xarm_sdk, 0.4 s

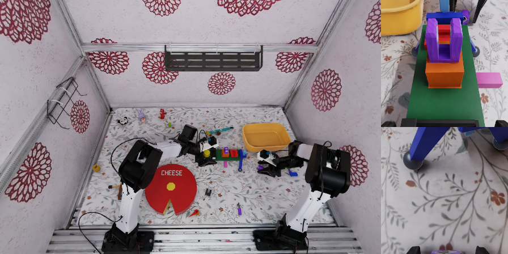R 320 -303 19, 19 68 -71, 96 -26 1, 46. L 362 -60 71, 1 -87 -50, -100 0 -1, 81. Camera -129 61 885, 64 -1 -77, -1 -100 0
right.set_servo_cartesian([319.6, -302.6, 18.6, 179.5, -44.6, 75.0])
right.set_gripper_position(448)
left.set_servo_cartesian([362.0, -60.3, 71.2, -178.3, -60.1, -91.6])
left.set_gripper_position(790)

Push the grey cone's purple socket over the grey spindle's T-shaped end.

right.set_servo_cartesian([319.9, -301.5, 18.4, 179.5, -44.6, 75.1])
right.set_gripper_position(118)
left.set_servo_cartesian([362.0, -60.3, 71.2, -178.6, -60.1, -91.2])
left.set_gripper_position(464)
